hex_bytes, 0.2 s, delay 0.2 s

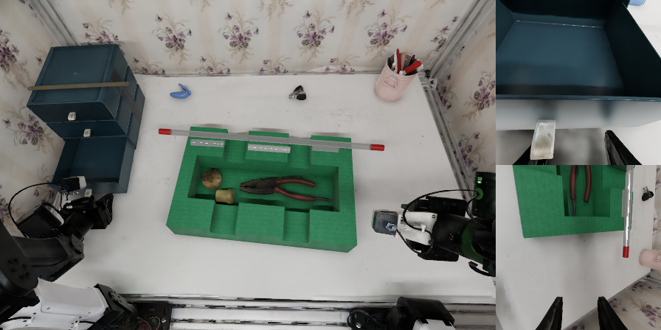R 277 545 172, -19 84 51, 14 -49 86, 32. L -434 733 296, 5 52 85, 100 -8 -1, 50. Camera 748, -4 88 47, 100 4 0

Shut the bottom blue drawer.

800800800800800800A318938049427F88498066E4
